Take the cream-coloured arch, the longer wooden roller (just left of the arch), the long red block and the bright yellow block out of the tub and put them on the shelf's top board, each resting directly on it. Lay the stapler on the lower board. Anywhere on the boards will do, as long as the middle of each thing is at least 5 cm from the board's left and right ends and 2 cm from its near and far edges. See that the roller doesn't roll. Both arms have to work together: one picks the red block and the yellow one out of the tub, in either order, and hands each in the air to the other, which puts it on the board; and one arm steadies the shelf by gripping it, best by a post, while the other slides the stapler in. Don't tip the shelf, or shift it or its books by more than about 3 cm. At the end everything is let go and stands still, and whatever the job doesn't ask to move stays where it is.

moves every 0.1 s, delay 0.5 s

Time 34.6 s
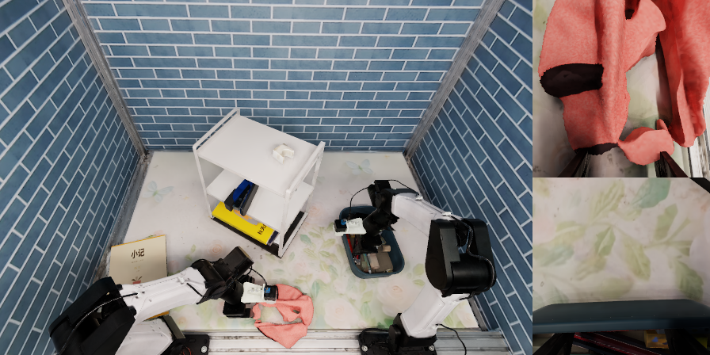C549 R576712359464593497492500600079 L497718311548588494491498400056

R498500503501500500486 L495505502501498503500
R498500503501500501493 L495505502501498503500
R498500503501500500493 L496505501501498503500
R498500503501500500493 L496505501501498502500
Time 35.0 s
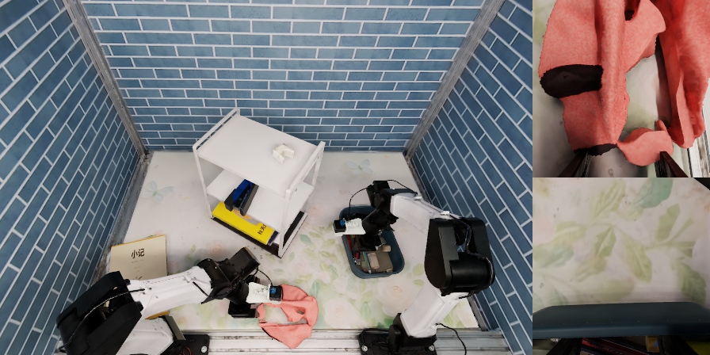C549 R575713359464593496492501600064 L500718311548588494490498401056

R498500503 L496504500
R499500502 L497504500
L497503499
L498503499
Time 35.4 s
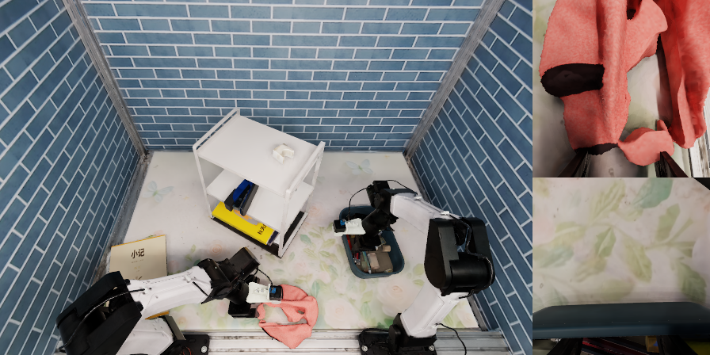C549 R575713359464593496492501600063 L500718311548588494491499400056

L498502498
L498502498
L498501498
L498501498
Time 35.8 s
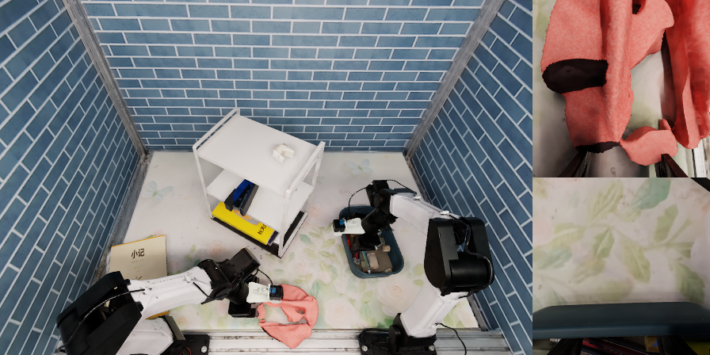C549 R575713359464593496492501600063 L500718311547588496492500400056

L498501498
L498501498
L498501498
L499500498
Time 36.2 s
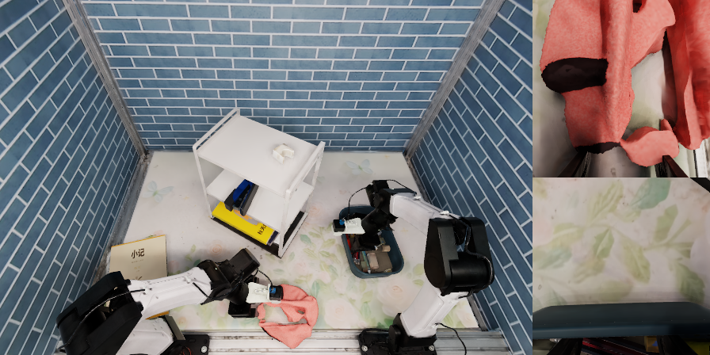C549 R575713359464593497492501600063 L500719311547588496492500400056

L502498500
L504496502
L504496503
L504496502
R501492493496498500490 L489497496498502501500
R501484486493497500490 L474499489495503504500
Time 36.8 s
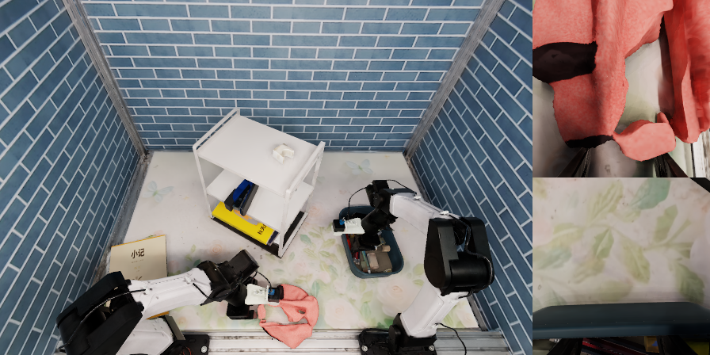C549 R575713359464593497492501600063 L498720310545589495492498400056

R505472491494499502490 L472488489494500504500
R508463493495501504490 L476479489493498502500
R503451505500509511490 L499460495492493494500
R496441514505516518490 L520443503492488486500
R476434504508518526490 L531437504488481479500
R457428491509518532490 L531442500483475476500
